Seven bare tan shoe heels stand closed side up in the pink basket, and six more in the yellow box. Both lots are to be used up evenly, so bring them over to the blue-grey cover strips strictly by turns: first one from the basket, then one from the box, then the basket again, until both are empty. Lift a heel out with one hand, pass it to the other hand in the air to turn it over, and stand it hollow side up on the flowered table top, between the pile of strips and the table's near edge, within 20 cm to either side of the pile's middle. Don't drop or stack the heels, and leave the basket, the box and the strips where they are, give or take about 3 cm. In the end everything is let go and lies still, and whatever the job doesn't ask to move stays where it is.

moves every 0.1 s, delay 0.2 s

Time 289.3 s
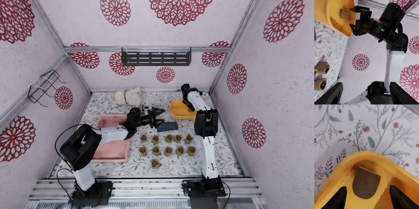C550 R570689399542587526557498418065 L511652353593511534501404528071

R505527504499500501492
R505523503499501501468
R505524501498501501472
R502519499497500501484
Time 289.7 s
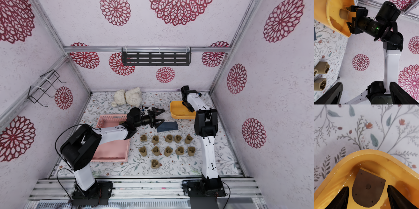C550 R570692400541587528558499418046 L511652353593511534501404528071

R498514497497499501485
R496499498500499501485
R494484500502500501490
R496483500
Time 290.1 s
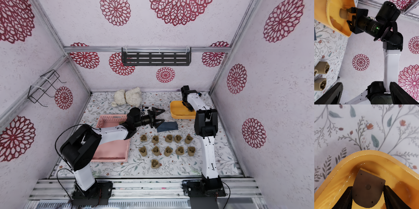C550 R570692400541587528558499419045 L511652353593511534501404528071

R493473496502500502490
R489464493503500504490
R485459487500501512490
R483459484498504519488
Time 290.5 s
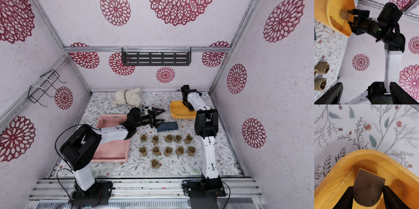C550 R570687398541587527558498419043 L511652353593511534501404528071

R479464481497506525489
R476473475494506528489
R476479470493507529490
R476479470493508530490
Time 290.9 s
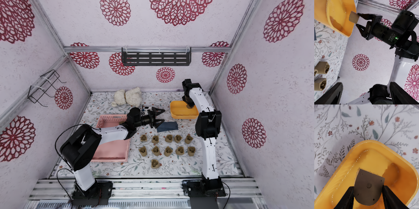C550 R562674394522594525556509418042 L511652353593511534501404528071

R474482468492508530490
R472485468491508530490
R471485469492508530490
R471486469492508530490
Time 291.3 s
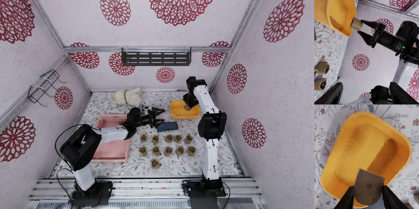C550 R557669386501598519548516414042 L511652353593511534501404528071

R470485471493508531500
R470483475494507531500
R470483475494507531500
R500500500500500500500
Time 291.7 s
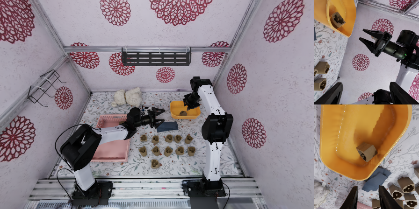C550 R550664377476596512538521410031 L511652353593511534501404528071

R500500500500500500500
R502502505
R500508500
R500508500
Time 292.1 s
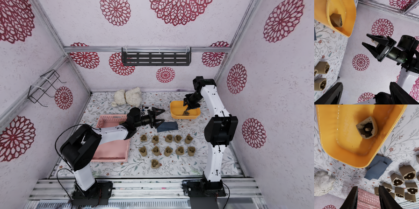C550 R548661375470595513535523409031 L511652353593511534501404528071

R500508500
R509517505497498497527
R518525509496495493527
R517530515497488489515
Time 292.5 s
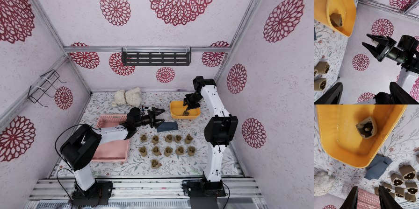C550 R548661375471595513535524409043 L511652353593511534501404528071

R515533518498482486500
R514534516499479485500
R513535514501477484500
R514533512502476483500
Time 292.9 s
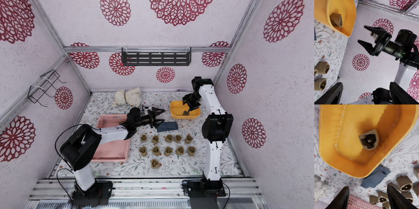C550 R552667380480597511549520415057 L511652353593511534501404528071

R512532514503475483500
R511530516503474483500
R511528518502475483500
R510529515499479486500
